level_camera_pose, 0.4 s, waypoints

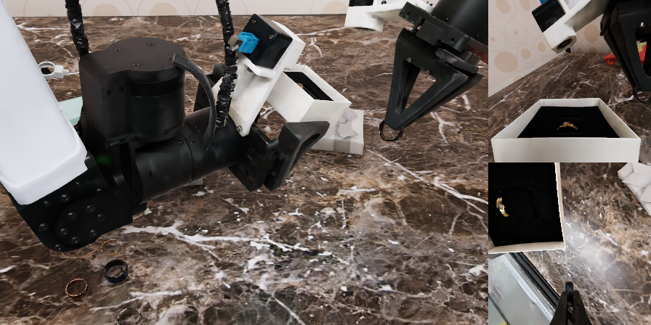R 145 268 385, -46 87 -20, 68 48 56, 6. L 48 286 420, 76 12 64, 61 22 -76, 69. Camera 397, 0 65 76, 100 1 0
R536567346454587480568548556006 L512571355576512564561522424069

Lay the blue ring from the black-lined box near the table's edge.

R543587336446582478559555560000 L512571355576512564561522424065
